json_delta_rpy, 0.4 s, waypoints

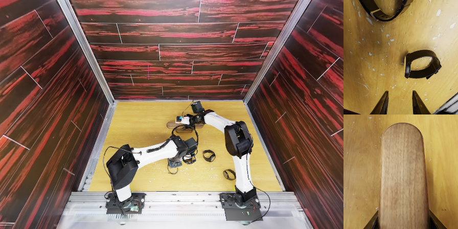R 449 -19 65, 19 61 -77, 97 0 24, 49. L 190 59 92, 16 16 -97, -96 -21 -20, 33. Camera -107 56 889, 62 0 -78, 0 -100 0

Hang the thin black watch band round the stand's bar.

{"right": {"position": {"x": 0.1, "y": 0.0, "z": 0.0}, "grip": 0.35}, "left": {"position": {"x": -5.2, "y": 6.5, "z": -0.9}, "rotation": {"roll": 2.0, "pitch": 1.4, "yaw": -0.6}, "grip": 0.33}}
